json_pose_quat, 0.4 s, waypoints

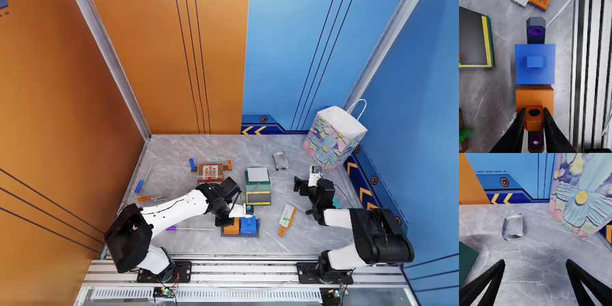R 376 -307 95, 92 -3 -40, -3 -100 1, 92. L 175 51 97, 0 -34 -94, -100 1 -1, 26. Camera -124 54 879, 64 1 -76, 1 -100 0
{"right": {"position": [0.376, -0.307, 0.095], "rotation": [0.010, 0.836, -0.010, 0.548], "gripper": 0.092}, "left": {"position": [0.175, 0.051, 0.097], "rotation": [0.121, 0.691, -0.702, 0.125], "gripper": 0.026}}

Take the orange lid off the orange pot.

{"left": {"position": [0.185, 0.051, 0.127], "rotation": [0.123, 0.692, -0.702, 0.120], "gripper": 0.000}}
